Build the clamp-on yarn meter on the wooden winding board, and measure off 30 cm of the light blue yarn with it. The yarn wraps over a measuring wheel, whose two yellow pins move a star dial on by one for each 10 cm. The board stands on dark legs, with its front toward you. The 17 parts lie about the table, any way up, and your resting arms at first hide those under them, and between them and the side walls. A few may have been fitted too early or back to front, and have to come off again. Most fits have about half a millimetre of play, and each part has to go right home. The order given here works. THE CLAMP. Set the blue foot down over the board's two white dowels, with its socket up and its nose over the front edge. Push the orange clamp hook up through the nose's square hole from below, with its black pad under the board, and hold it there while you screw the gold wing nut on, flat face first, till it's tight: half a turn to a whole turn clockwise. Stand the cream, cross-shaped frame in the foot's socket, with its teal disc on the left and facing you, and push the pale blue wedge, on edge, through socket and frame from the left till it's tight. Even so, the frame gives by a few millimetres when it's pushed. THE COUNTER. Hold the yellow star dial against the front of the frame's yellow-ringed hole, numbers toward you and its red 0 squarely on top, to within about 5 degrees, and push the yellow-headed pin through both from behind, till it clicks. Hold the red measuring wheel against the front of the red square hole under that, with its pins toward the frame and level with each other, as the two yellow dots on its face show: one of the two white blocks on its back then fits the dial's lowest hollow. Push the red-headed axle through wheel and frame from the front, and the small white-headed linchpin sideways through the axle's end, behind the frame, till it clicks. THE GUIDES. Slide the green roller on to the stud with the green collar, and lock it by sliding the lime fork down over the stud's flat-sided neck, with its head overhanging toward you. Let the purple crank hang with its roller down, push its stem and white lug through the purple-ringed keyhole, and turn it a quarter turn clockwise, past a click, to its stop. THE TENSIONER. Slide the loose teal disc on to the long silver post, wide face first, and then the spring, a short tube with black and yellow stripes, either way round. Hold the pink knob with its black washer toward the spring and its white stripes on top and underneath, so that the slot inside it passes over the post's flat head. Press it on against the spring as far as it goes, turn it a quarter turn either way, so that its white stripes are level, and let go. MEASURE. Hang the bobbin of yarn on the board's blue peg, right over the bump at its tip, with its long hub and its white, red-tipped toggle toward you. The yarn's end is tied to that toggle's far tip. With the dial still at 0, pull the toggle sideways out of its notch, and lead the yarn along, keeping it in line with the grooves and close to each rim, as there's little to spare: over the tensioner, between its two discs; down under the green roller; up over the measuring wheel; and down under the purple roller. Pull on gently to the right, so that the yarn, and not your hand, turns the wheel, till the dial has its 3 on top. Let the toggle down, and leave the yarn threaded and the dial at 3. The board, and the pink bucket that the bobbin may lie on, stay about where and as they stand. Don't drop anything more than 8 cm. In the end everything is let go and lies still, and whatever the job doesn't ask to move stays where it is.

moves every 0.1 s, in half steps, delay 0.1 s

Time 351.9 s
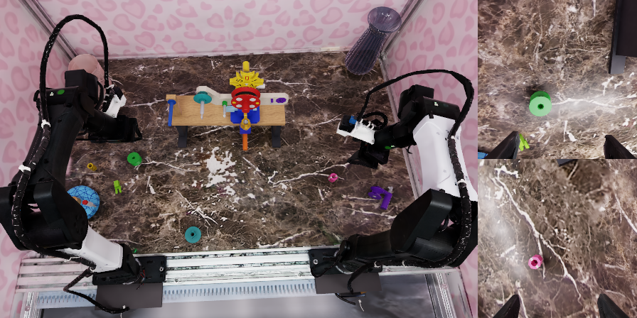C569 R579686325465593510536504593069 L416691338516598513599485493073

R593550440487512459500 L482582472481512524500
R596552439488512458500 L479582473481514524500
R600558428485514456500 L478590470480514525500
R593550435486512461500 L481582470480512521500
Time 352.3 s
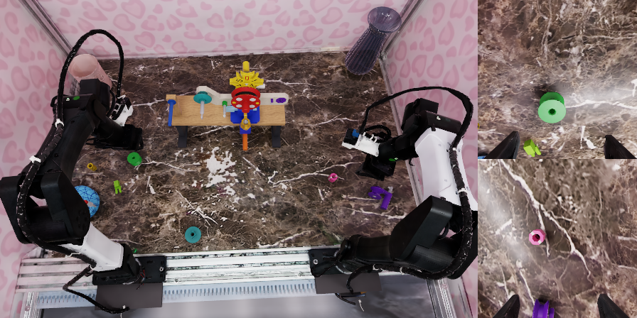C569 R587693319476597508541503591069 L414701336507600507599494487073

R586542443488510462500 L487558476483508516500
R579536447489510465500 L490534482488504509500
R574536447488510467500 L494524482490502505500
R569530448488510469500 L498524480489502503500
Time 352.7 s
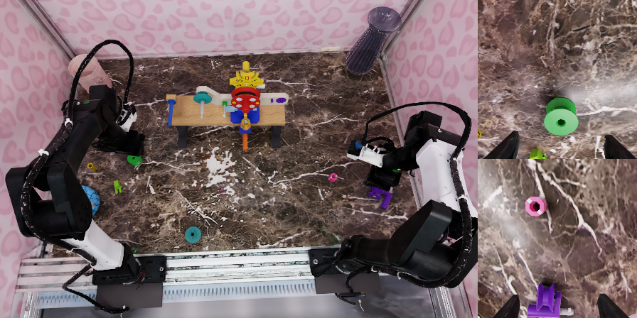C569 R593697314486599506544501590069 L412705336501600506599500485073

R564526452489508472500 L499524478487502502500
R558524455488508474500 L500524477487502502500
R555520456489508477500 L500522477487502502500
R552520457487508478500 L501516479490500501500
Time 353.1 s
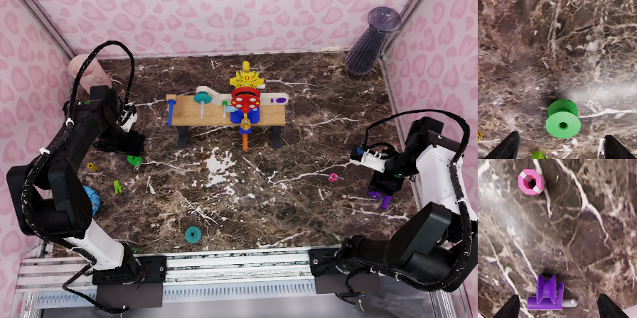C569 R596700312492600505546499589069 L412707335500600503599500484073

R551520454487508478500 L501506487493500500500
R549520455487508478500 L501502491
R546516455488508481500 L501500494
R543512461490508482500
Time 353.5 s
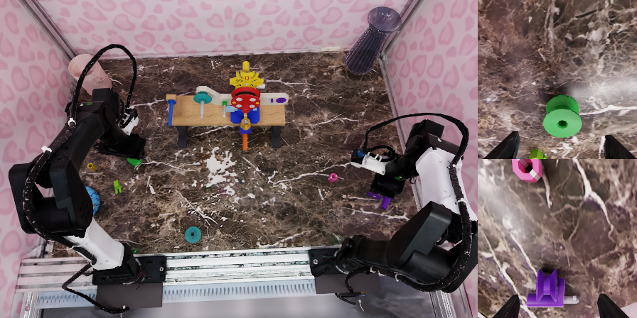C569 R598702310495600504547499588069 L412708333500600501599500484073

R539510463489506484500
R536510464489506484500
R535510463489506484500
R535510463489506484500
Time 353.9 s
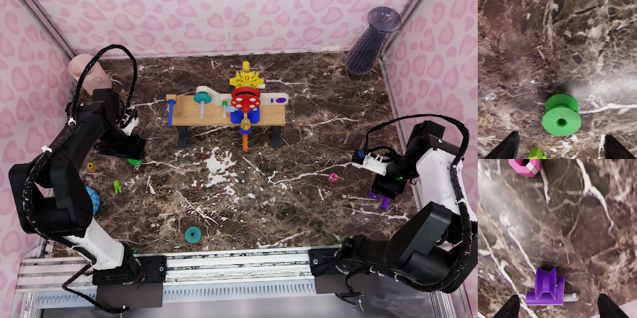C569 R600702310497600504547498588069 L412708333500600500599500484073

R530508469489504487500
R524504480493502489500
R514502488495500492500
R507502493
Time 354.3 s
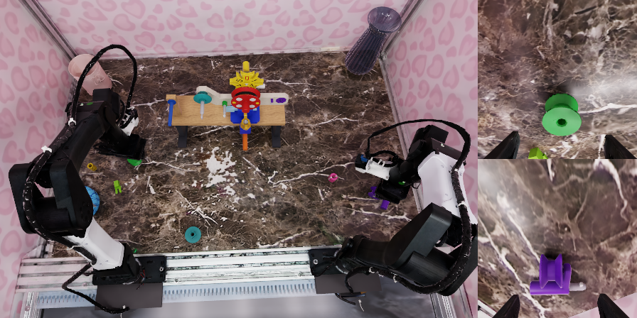C569 R603703306502600500549499587069 L412708333500600500599500484073

hold
hold
hold
hold
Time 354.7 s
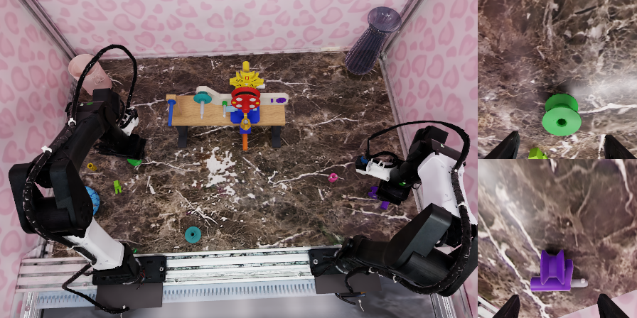C569 R604703306503600499549499587069 L412708333500600500599500484073

R496518502 L500516500
R495534501502502504500 L500530500502500501500
R493538503 L498536499
R496536507 L499536502
R497532512 L498528508506500501500
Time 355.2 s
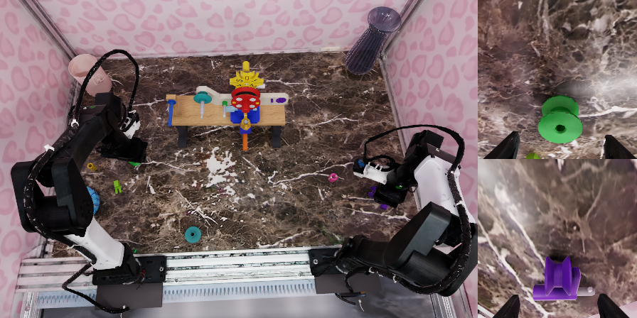C569 R603707305503600499549499587069 L412712331500600498599499484073

R495530511 L498522511506500501500
R495528509 L497520510506500501500
R495526509 L497520510
R496522507 L498516508
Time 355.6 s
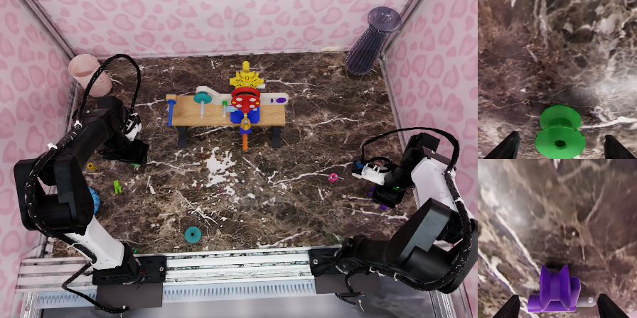C569 R603711305504600500549498587069 L412715331500600500599500484073

R494524506 L498516508
R494524506 L498518508
R492522505 L497516505
R494518506 L497512505
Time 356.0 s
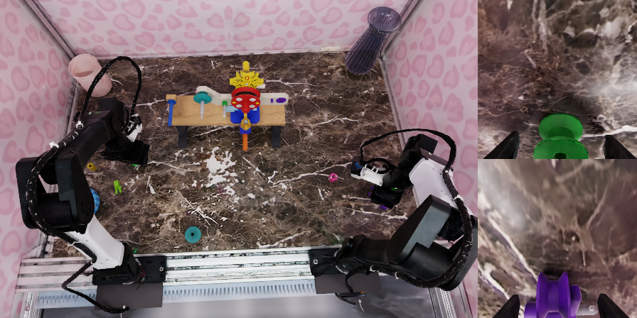C569 R603713305504600500549498587069 L412717332500600500599500484073

R494512506 L497508505
R493510503 L497504505
R492510502499500506500 L498504503
R492510502499500506500 L498504503
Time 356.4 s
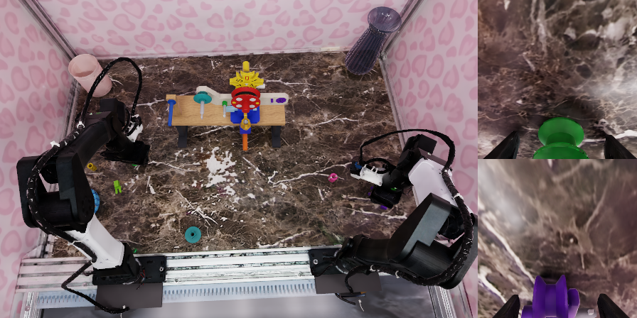C569 R604713306504600501549497587069 L412718332500600501599500484073

R493508500 L498504503
R495504501
hold
hold
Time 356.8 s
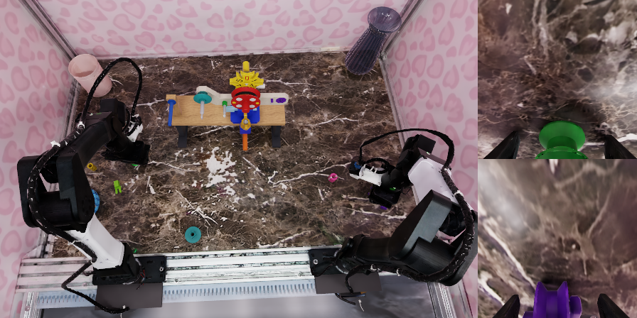C569 R603714306502600500549499587069 L412718332500600501599500484073

hold
R501500498500502500460 L498500499500500500460
R500500500500502500460 L499500497500500500460
R500500500500500500471 L498500499500500500471
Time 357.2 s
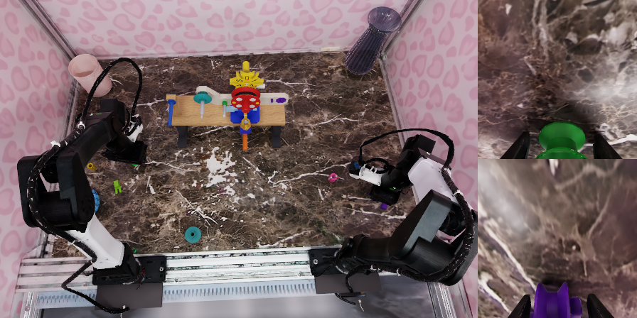C569 R603714306501600500549499587035 L412718332500600502599500484038

R500500500500500500487 L498500499500500500488
R501500498500500500487 L498500499500500500488
R500500500500500500487 L501500498500500500489
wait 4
R498472499 L502468497503500502490
R496444500 L505436496505502503490
R467416508 L518416483521508508490
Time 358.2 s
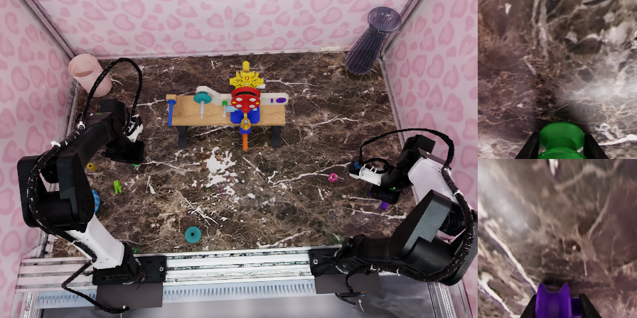C569 R602713305500600499549501587035 L412718332499600501599501484038

R442394518503504499490 L533402476537514513490
R421402518 L540410473542516516490
R419418507499508502490 L535426484542514516490
R427434497496512502490 L526440495538508514490
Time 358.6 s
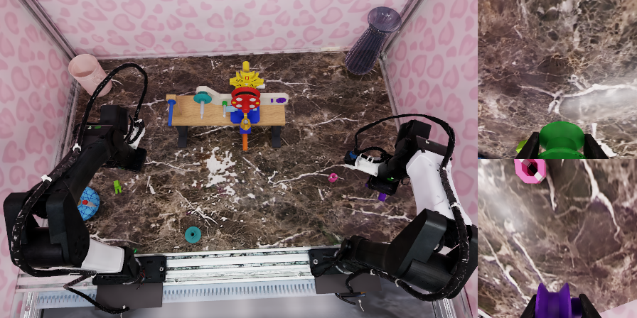C569 R593700310501600502547497588035 L418705325494598516596510475038

R425444501496512502490 L524446496539506512490
R423446507499512502490 L525440497541506513490
R421452510500512500490 L526438499542508512490
R421454510501512498490 L528436501542506512490
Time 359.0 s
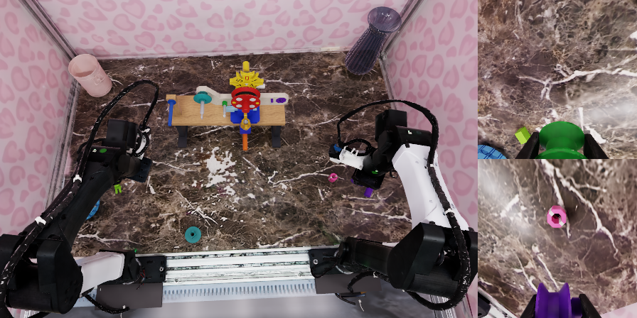C569 R580694312500600500548500588035 L423699320489594532593521470038

R420458512503512499490 L528436501543506510490
R423462514501512498490 L529438499543504510490
R424466517500514500490 L531438500544504508490
R423468519500514500490 L534436502544502508490
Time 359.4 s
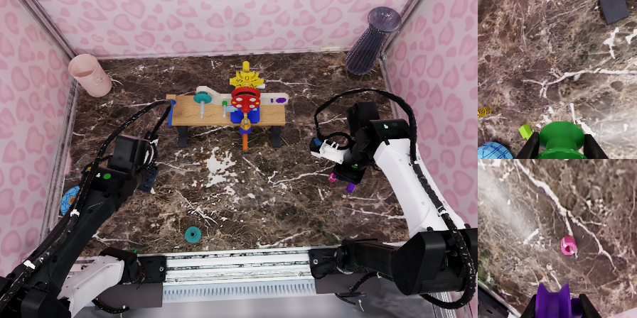C569 R566689314500600500549500587035 L428693317486587548589532467038

R424468517501512498490 L533436504545502506490
R421466518501512498490 L537436508547500503490
R421464518503512499490 L540438511548498501490
R423466519503512499490 L544438513548496499490
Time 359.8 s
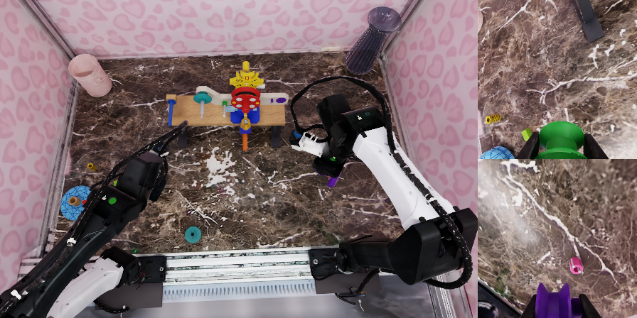C569 R552686317500600499550501586035 L435688314487576563585542467038

R451474512503510499490 L556434520553494495490
R477482507501508498490 L564430522558494489490
R499486502501508498490 L551436524551492486490
R501486503 L554438531551490482490
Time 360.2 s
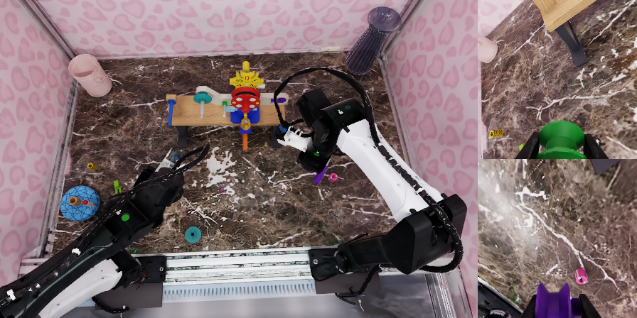C569 R546684318500600499553501585035 L446683314490563577582549470038

R499486506 L564438537553490478490
R499486506 L564444534547492480490
R500488507 L572442535550494476490
R501494503 L576434537553492471490
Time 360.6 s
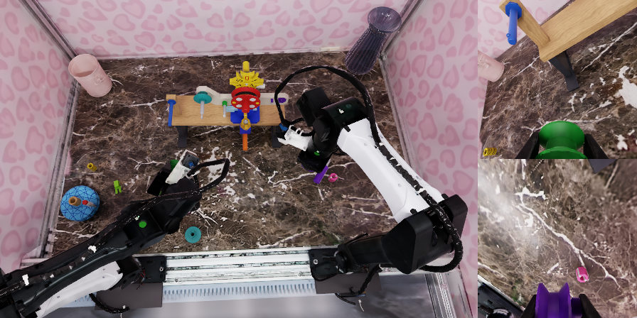C569 R546683318500600500555500584035 L455681317492548587583551479038

R502496501 L574436533550494472490
L577434535550494472490
L579430536552496468490
L576432532548496471490
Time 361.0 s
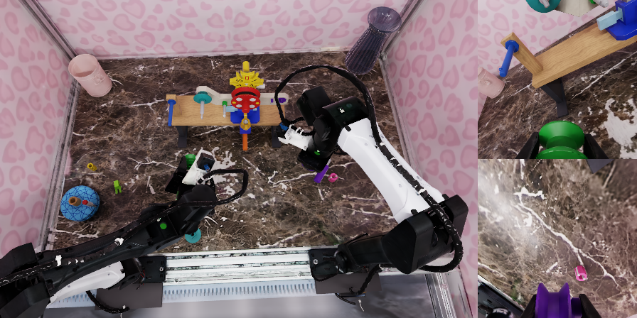C569 R546683318500600500555500584035 L467679321495532595586549488038

L570434543546498467490
L569430556545498464490
L570432566546498463490
L562432571541500464490
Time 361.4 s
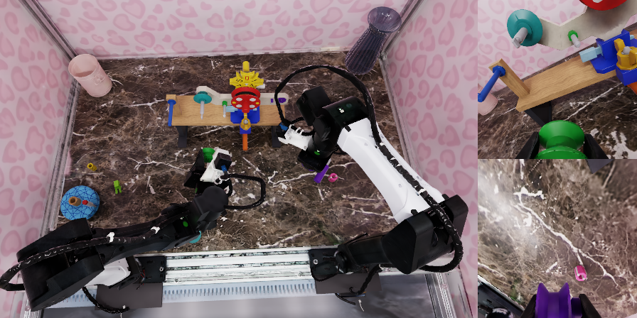C569 R546683318500600500555500584035 L478680327498518598588547493038

L550424572536498461490
L538424565531500460490
L535434554527502467490
L531450545521504473490
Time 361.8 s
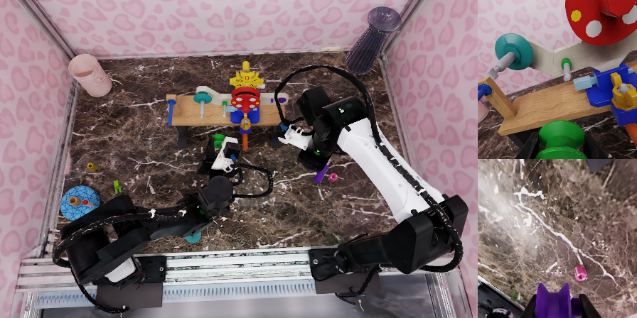C569 R546683318500600500555500584035 L483676336497507600593537501038

L528456538518506478490
L523458528516506482490
L518458525514504485490
L515462525513504487490
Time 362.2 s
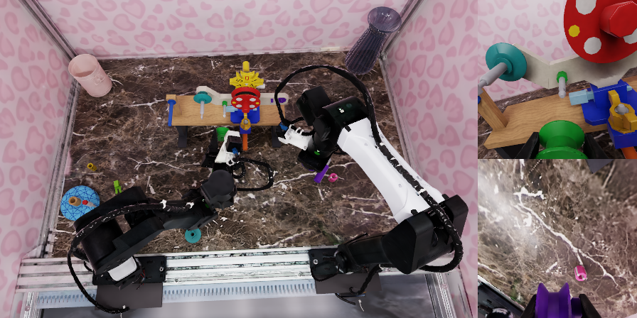C569 R546683318500600500555500584035 L485676339498504600594533501038

L515462530510504487490
L512464531510504487490
L515466530509504489490
L514470523508504491490
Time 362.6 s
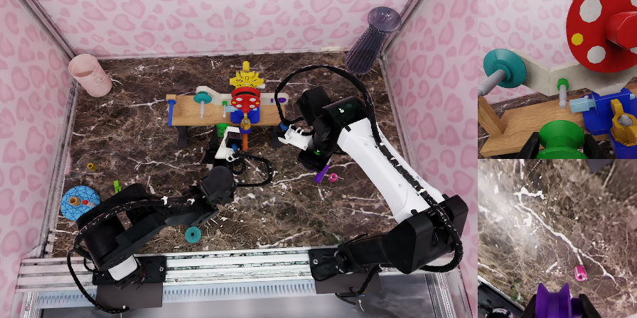C569 R546683318500600500555500584035 L485675342497502600595532502038

L515472518508504491490
L513472513508504491490
L513472513508504491490
L512472512508504491490
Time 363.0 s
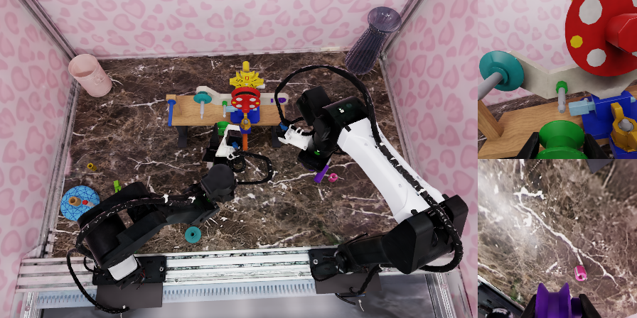C569 R546683318500600500555500584035 L485675343498502600595532501038

L511472513508504491490
L510474511508502491490
L506482506506502494490
L503490502
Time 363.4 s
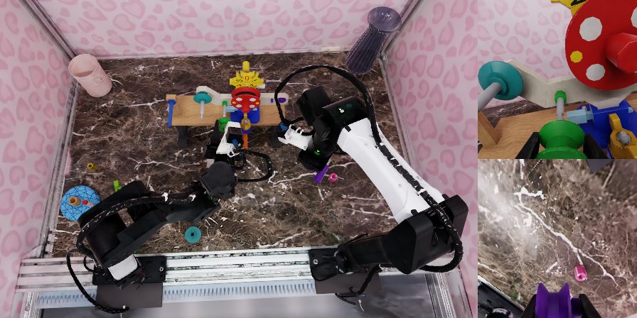C569 R546683318500600500555500584035 L487672345499499600596528501038

hold
hold
hold
hold
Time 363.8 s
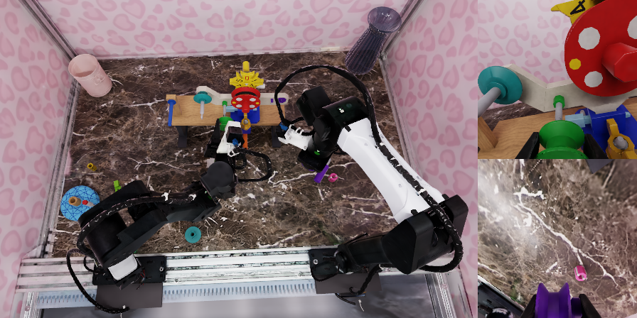C569 R546682318500600500555500584035 L487671345499499600596528501038

L498500503
L496500507
L495500511
L497498512
L499500509
L502502504
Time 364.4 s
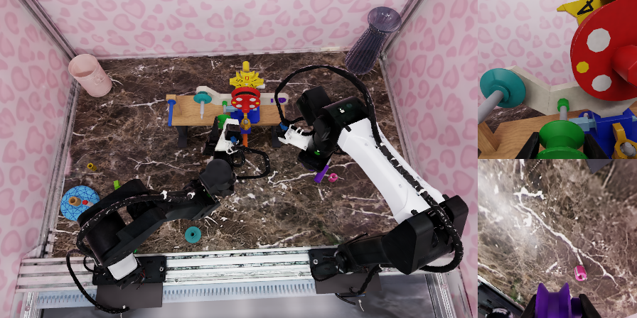C569 R546682318500600500555500584035 L486671347499498600596527502038

L503504502
L503504502
L502504501
L502506501
L502506501
L502506501
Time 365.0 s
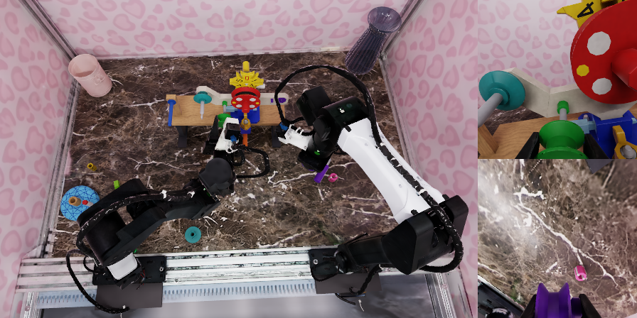C569 R546682318500600500555500584035 L486671347499498600596528501038

L502504501
hold
hold
hold
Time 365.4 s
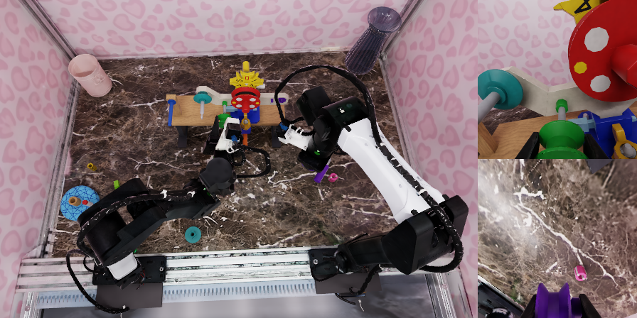C569 R546682318500600500555500584035 L486671347499499600596528501038

hold
L500500504
L498500511
L498500515
L497500517
L499498518501500498490
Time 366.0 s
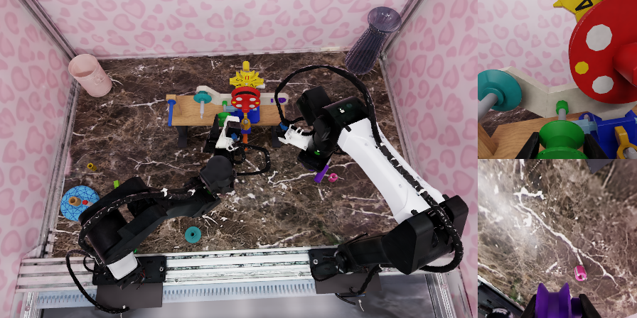C569 R546682318500600500555500584035 L486672349499499600596529501038

L496496518
L497496517
L496496514
L497496517
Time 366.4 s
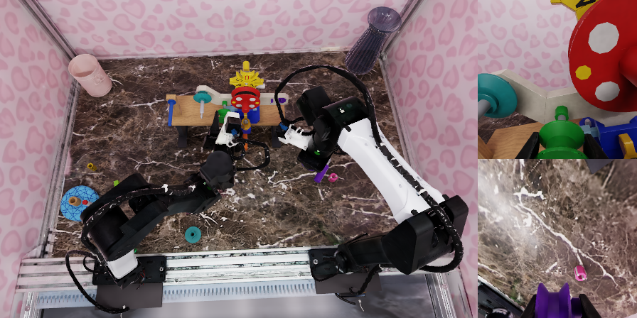C569 R546682318500600500555500584035 L486672351500499600596529501038

L496496518
L497496517
L497496517
L497496517
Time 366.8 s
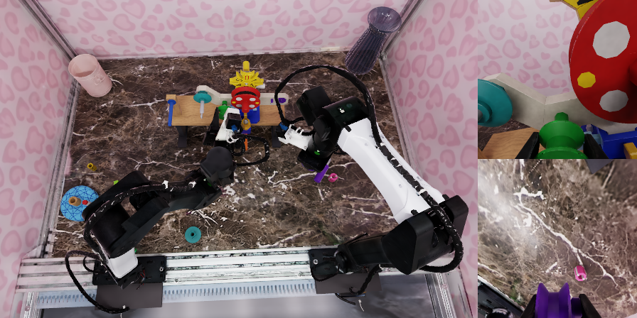C569 R546682318500600500555500584035 L486672354500499600596529501038

L496496518
L495496516
L497496510
L497496505
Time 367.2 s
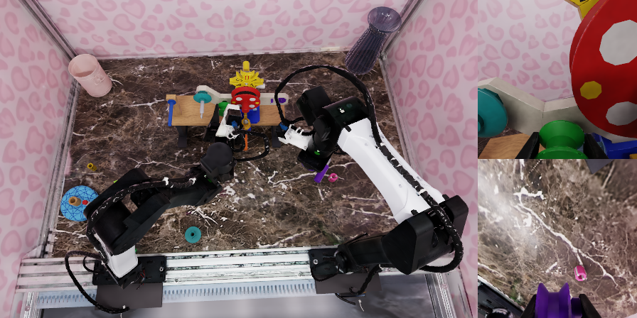C569 R546682318500600500555500584035 L486672356500499600596529500038

L496496502
L496496502
L496496502
L496496502
L496496502
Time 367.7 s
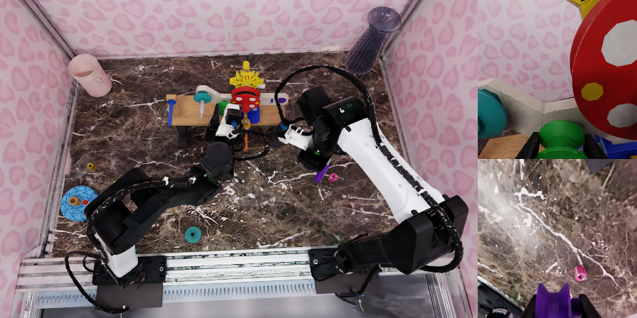C569 R546682318500600500555500584035 L486672356500499600596529500038

L496496502
L496496502
L496496502
L496496502
L496496502
L497496501
L497496501
L497496501
L499496502
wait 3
L499498502500500500514
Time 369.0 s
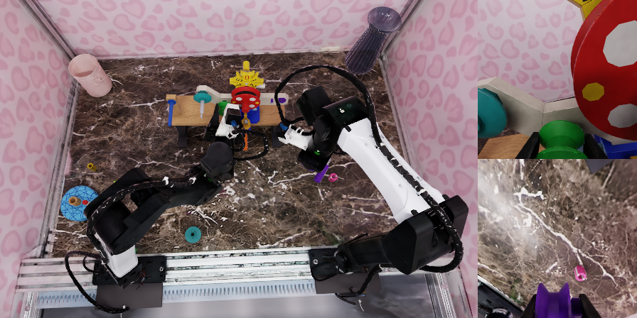C569 R546682318500600500555500584035 L486672357500499600596528500038

L498500499500500500511
L498502476500500500508
L507512443
L507514415
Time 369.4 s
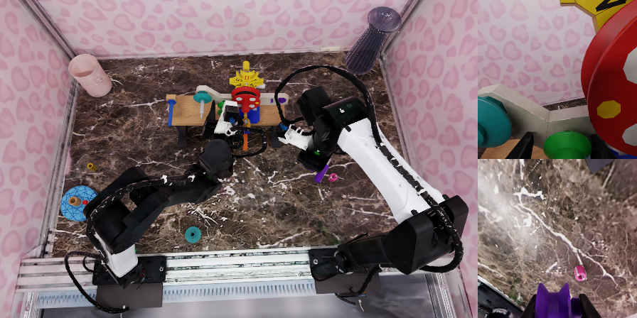C569 R546682318500600500555500584035 L485671357499498600596527502049

L501510398
L494502391494500499500
L481502393490498497500
L474508404488496497500
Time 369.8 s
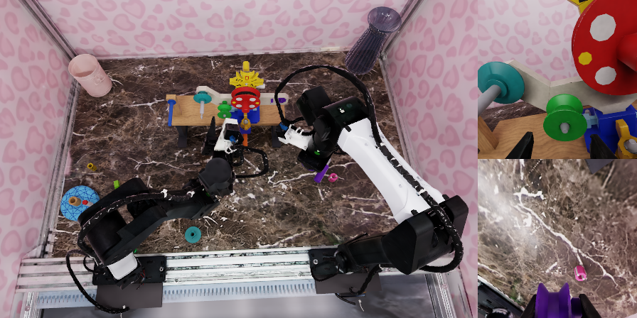C569 R546682318500600500555500584035 L484671343499500600596526501049

L453528427473494498500
L436550444462492498500
L441554459462494500500
L432568461457494502500
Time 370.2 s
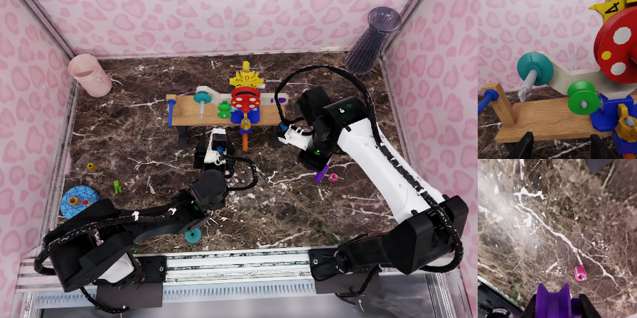C569 R546682318500600500555500584035 L477669336495508600598517503049

L425588461447494505500
L438584460454498507500
L434582455450498505500
L430586453447498503500
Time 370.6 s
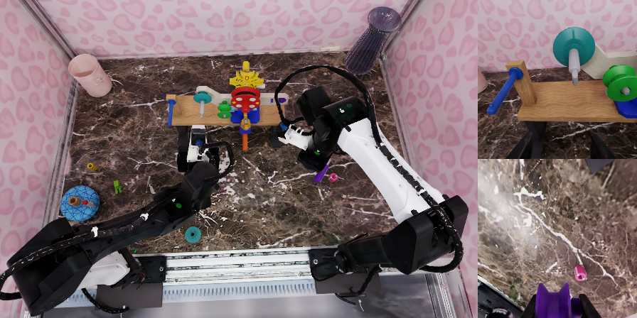C569 R546682318500600500555500584035 L467674334491525596599514506049

L440578456453500504500
L437572454452500499500
L436572452448500497500
L445562455454500498500
